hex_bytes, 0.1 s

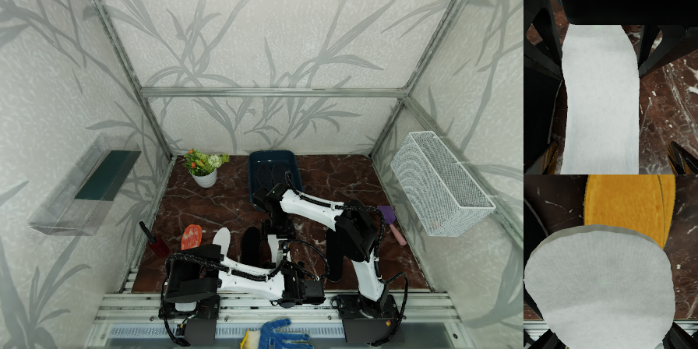R 62 796 326, 1 97 -24, 100 -1 1, 76. L 72 792 243, 2 72 69, 100 -3 1, 90. Camera 878, 0 77 64, 100 0 0

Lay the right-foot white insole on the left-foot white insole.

800800800800800800525804802817800800800093
